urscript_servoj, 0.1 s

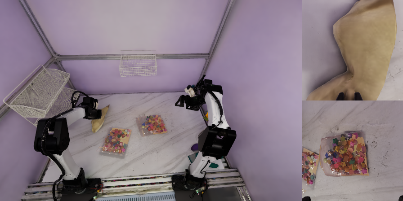R joints -14 101 105 -79 -35 -11, 377 -288 250, 33 51 -79, 13 -86 -50, 92. L joints 1 106 71 -27 0 0, 439 313 62, 45 1 -89, 3 -100 1, 9. Camera -116 -64 842, 67 -3 -74, -3 -100 2
servoj([-0.2457, 1.7546, 1.8239, -1.3830, -0.6117, -0.1925]) # right
rq_move(0) # right
servoj([0.0254, 1.8586, 1.2326, -0.4702, 0.0008, -0.0078]) # left
rq_move(229) # left

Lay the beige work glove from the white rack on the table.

rq_move(255) # left
